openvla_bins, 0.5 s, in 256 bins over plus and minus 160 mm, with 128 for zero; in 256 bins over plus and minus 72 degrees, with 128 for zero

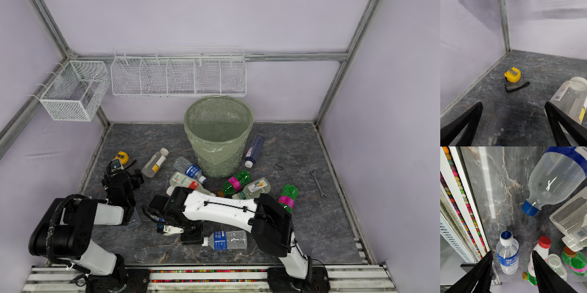R -79 298 775, 13 60 79, -4 -79 61, 63. L -402 110 924, -42 -47 78, 91 -29 31, 93. Camera 885, 0 -62 -78

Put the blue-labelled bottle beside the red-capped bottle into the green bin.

127 129 128 128 128 127 169 128 128 128 128 128 128 255
